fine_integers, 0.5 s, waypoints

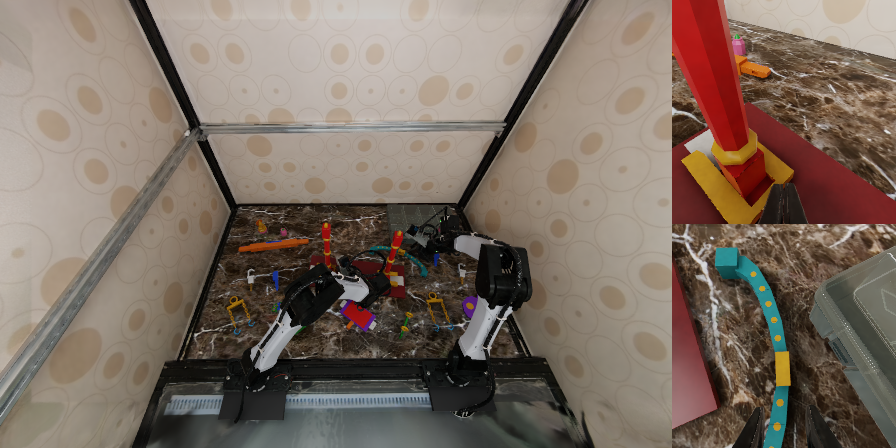R 433 -257 63, 39 52 -76, 84 -53 6, 25. L 356 47 48, 82 48 -32, 51 -86 3, 0. Camera -126 71 897, 65 -2 -76, -2 -100 0
43318,-25717,6299,-23594,-13335,-9106,2493,35612,4690,4788,-22504,-6539,-16331,0

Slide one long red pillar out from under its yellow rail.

43302,-25717,6287,-23591,-13339,-9099,2552,35421,5027,4443,-22387,-6214,-16133,0
